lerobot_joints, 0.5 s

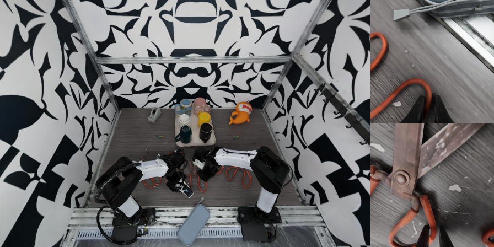R joints 49 105 62 -46 -8 10, 187 -55 15, -10 10 -99, 62 -77 -14, 14. L joints -44 92 41 -30 28 92, 127 66 18, -26 -43 -86, -70 70 -14, 16. Camera -126 69 901, 63 -2 -78, -1 -100 1
{"right_j1.pos": 49.0, "right_j2.pos": 105.0, "right_j3.pos": 61.6, "right_j4.pos": -46.1, "right_j5.pos": -7.9, "right_j6.pos": 10.0, "right_grip.pos": 15, "left_j1.pos": -43.6, "left_j2.pos": 91.9, "left_j3.pos": 40.8, "left_j4.pos": -30.4, "left_j5.pos": 28.4, "left_j6.pos": 91.6, "left_grip.pos": 17}

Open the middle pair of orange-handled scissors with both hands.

{"right_j1.pos": 49.1, "right_j2.pos": 104.5, "right_j3.pos": 61.5, "right_j4.pos": -45.7, "right_j5.pos": -7.9, "right_j6.pos": 10.0, "right_grip.pos": 31, "left_j1.pos": -42.1, "left_j2.pos": 85.6, "left_j3.pos": 47.4, "left_j4.pos": -43.6, "left_j5.pos": 29.7, "left_j6.pos": 92.1, "left_grip.pos": 31}
